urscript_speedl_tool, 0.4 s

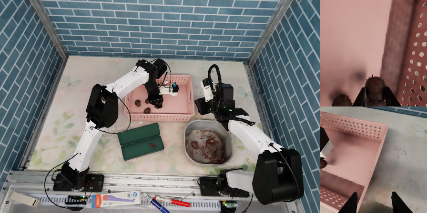R 207 736 490, -28 66 70, 94 3 34, 48. L 14 817 521, 28 95 -11, 14 -15 -98, 28. Camera 877, 2 85 53, 100 -2 0

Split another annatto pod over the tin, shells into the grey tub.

speedl(in_tool([0.025, -0.143, 0.021, 0.40, 0.65, -0.38]), a=5) # right
rq_move(124) # right
speedl(in_tool([0.010, 0.021, -0.075, -0.01, 0.04, -1.72]), a=5) # left
rq_move(193) # left
